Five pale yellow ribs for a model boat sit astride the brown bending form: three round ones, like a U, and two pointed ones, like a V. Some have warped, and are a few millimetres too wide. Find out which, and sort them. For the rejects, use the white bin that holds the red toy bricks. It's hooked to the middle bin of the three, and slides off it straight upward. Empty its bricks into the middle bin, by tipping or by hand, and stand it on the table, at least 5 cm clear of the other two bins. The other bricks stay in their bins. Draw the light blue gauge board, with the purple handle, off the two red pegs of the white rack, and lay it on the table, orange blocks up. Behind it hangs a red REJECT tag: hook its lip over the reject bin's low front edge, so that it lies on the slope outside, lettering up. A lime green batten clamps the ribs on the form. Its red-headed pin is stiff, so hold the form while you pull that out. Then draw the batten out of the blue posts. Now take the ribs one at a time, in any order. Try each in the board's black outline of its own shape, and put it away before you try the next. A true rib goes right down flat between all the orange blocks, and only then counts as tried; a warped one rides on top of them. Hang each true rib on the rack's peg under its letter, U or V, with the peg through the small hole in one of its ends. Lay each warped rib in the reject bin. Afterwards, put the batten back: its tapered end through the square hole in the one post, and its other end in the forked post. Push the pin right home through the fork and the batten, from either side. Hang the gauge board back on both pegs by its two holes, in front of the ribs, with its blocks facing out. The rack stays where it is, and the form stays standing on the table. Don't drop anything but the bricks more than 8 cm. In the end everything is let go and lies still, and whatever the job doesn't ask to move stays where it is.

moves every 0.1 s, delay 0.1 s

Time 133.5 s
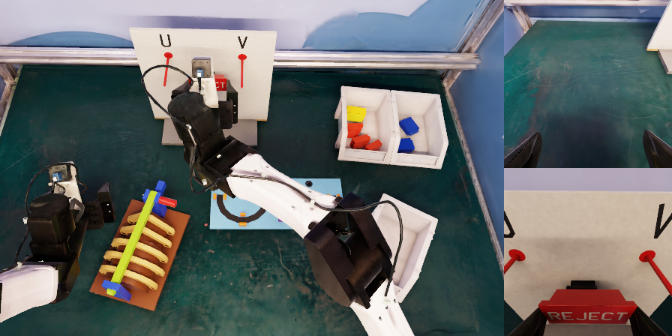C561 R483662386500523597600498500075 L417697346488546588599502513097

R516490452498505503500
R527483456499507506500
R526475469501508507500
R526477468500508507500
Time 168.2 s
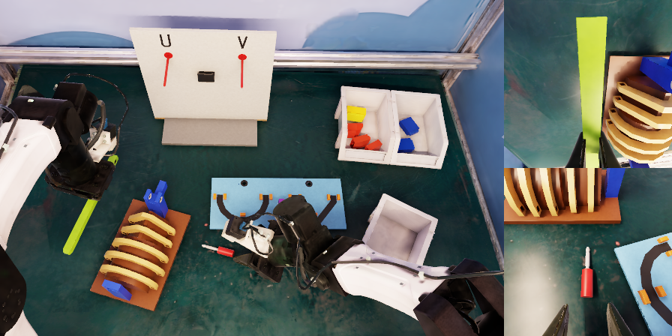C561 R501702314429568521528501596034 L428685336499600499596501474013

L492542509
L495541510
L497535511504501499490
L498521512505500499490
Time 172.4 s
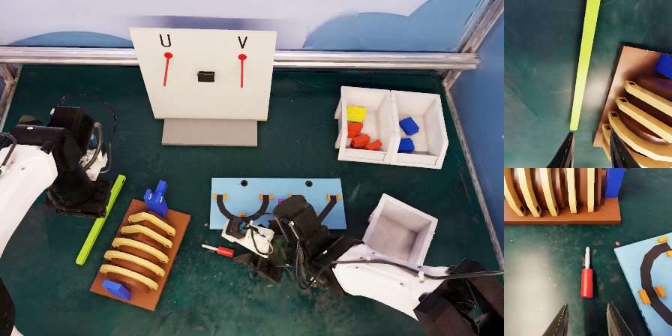C561 R501702314429568521528501596034 L429688327500600500600500494035

L514471484500469500500
L515475488501469500500
L516476491502469500500
L516476493503469500500
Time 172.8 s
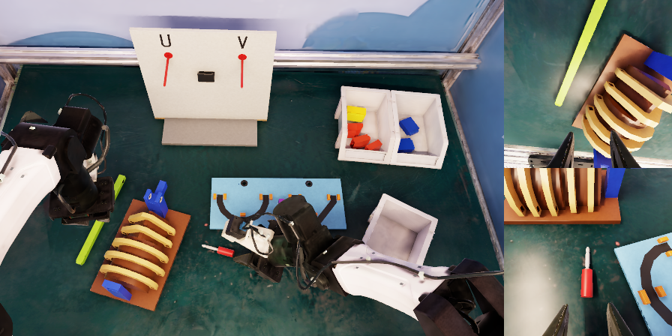C561 R501702314429568521528501596034 L433683323499600497598501520035

L516476494504468500500
L516476494504468500500
L515476494504468500500
L515476494504469500500
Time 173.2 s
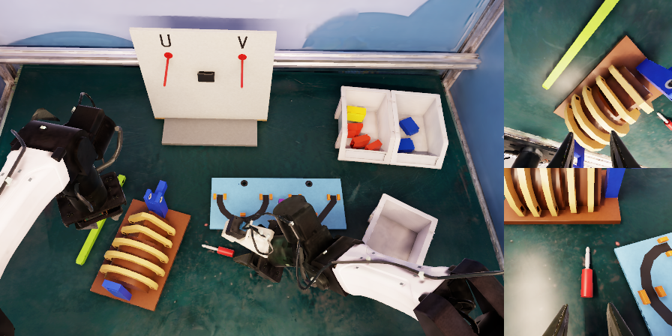C561 R501702314429568521528501596034 L438681321499600497589502546035

L515476493503469500500
L516478494503469500500
L516480495503468500500
L517489501503468500500
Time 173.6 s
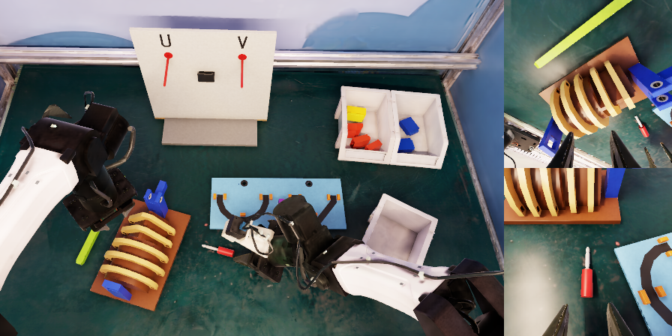C561 R501702314429568521528501596034 L443677320500600498573502568035

L517496506503468500500
L517504512502471500500
L516509516502475500500
L514509517502480500500
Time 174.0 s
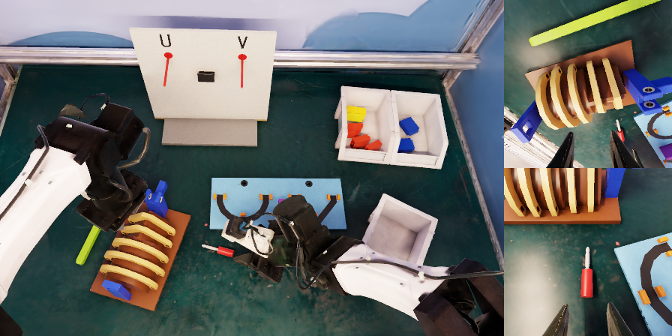C561 R501702314429568521528501596034 L448678322500600498552502585035

L513505516503483500500
L510499513504488499500
L509498511504490499500
L507498509503492500500
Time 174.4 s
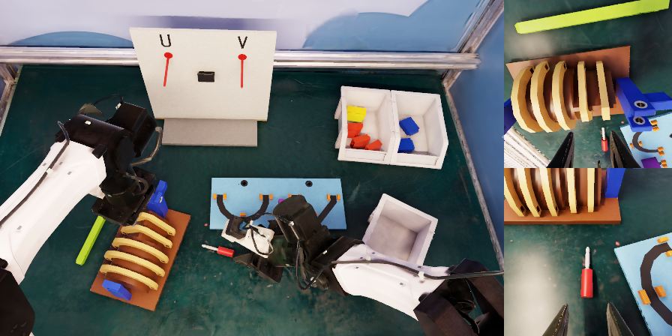C561 R501702314429568521528501596035 L451683326500600498538502592035

L508499508502492500500
L508500508502493500500
L508500508502493500500
L508499508502493500500
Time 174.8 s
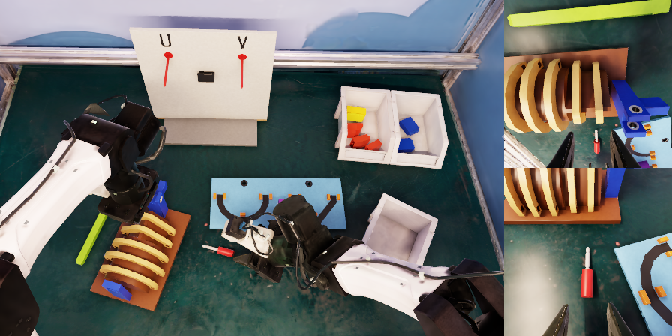C561 R501702314429568521528501596035 L452685327500600498533502594035

L507497507502495500500
L505495505502496500500
L504494503502498500500
L503493503
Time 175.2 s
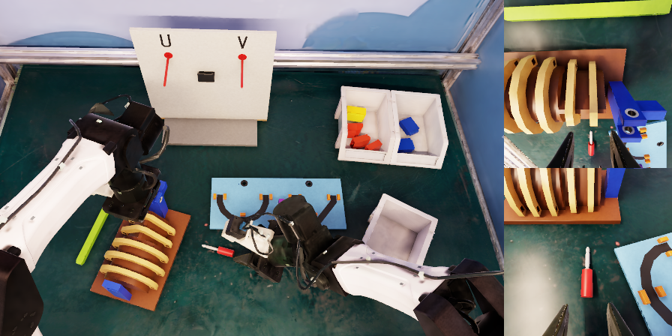C561 R501702314429568521528501596035 L453686328500600498530502595035

L503493502
L503493502
L503495501
L501497499
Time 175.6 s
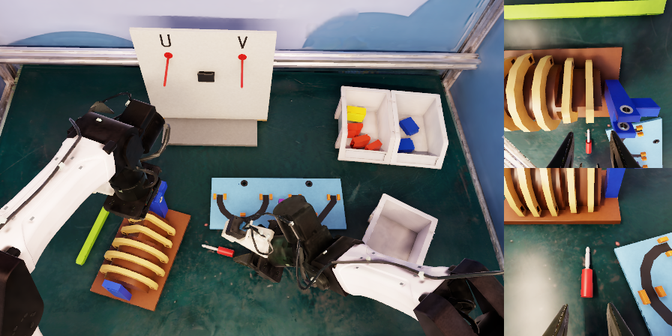C561 R501702314429568521528501596035 L454684330501600500529499596035

L499498498
L498499498
L498499499
hold
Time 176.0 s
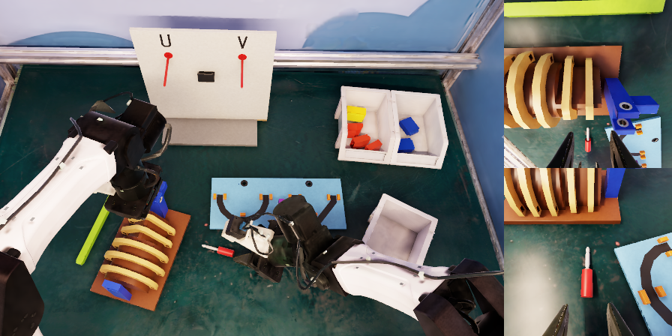C561 R501702314429568521528500596035 L454684329500600500529500596035

hold
hold
L498508501500500500486
L497514501500499500486
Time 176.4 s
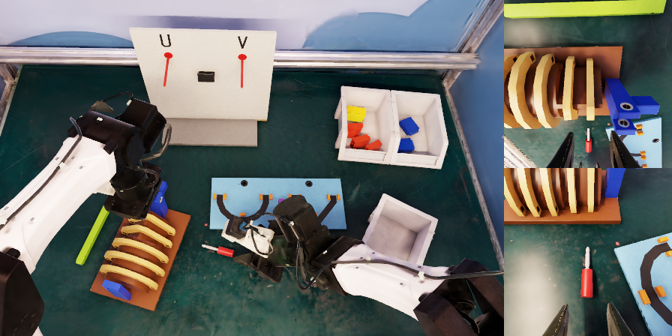C561 R501702314429568521528500596035 L454684329500600500529500596029

L496519501500499500492
L497518499
L497517501
L498515502
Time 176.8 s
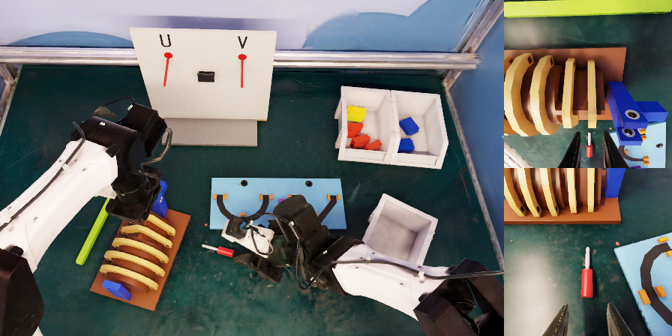C561 R501702314429568521528500596035 L454687329500600499529501596022

L498516501
L497517500
L497518500
L497518500
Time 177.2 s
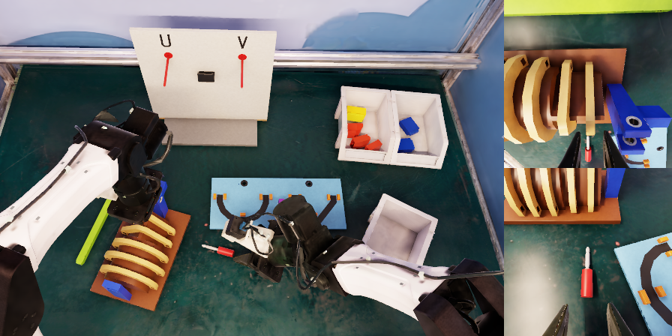C561 R501702314429568521528500596035 L454690329500600500529500596022

L498515500
L498512500
L497510500
L497509499
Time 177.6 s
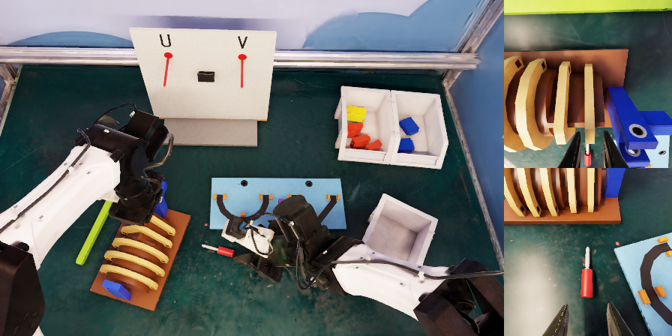C561 R501702314429568521528500596035 L454691329500600501529499596022

L497509498
L497509498
L497507498
L498504500
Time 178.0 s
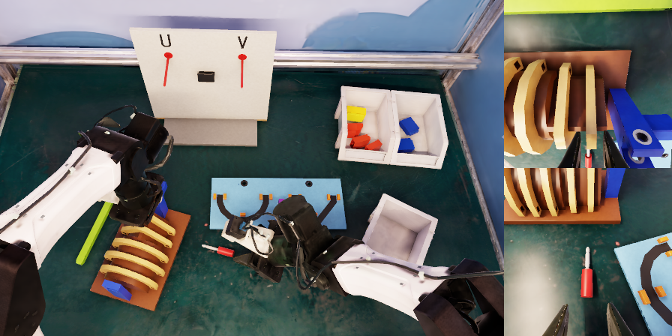C561 R501702314429568521528500596035 L453693329500600500528500596022

hold
hold
hold
hold
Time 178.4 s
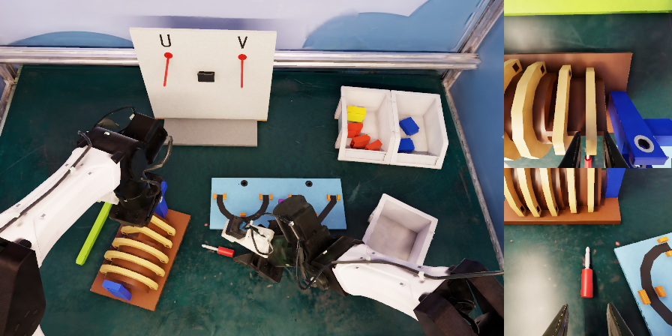C561 R501702314429568521528500596035 L453694329500600500528500596022

hold
R501492500499501500500 L500500499500501500479
R501484499497501500500 L500500499500501500479
R502471498495502500500 L500500500500501500493
R502461499492503500500 L500500499500500500493
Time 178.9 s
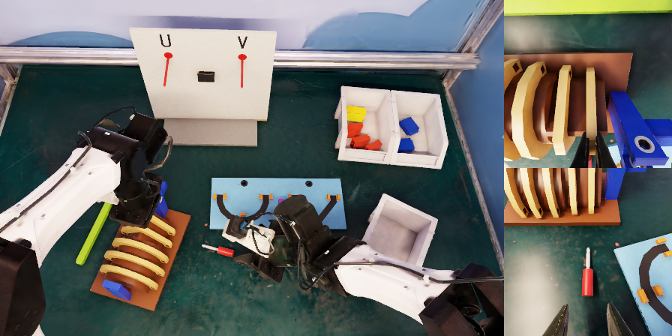C561 R501699314429568521529501596035 L453694329500600500528500596008

R503455498489503500500 L501486499500501500494
R506455495486504500500 L502472498
R508458491483504499500 L501451494502502500494
R508460489481504498500 L501433491505503500494
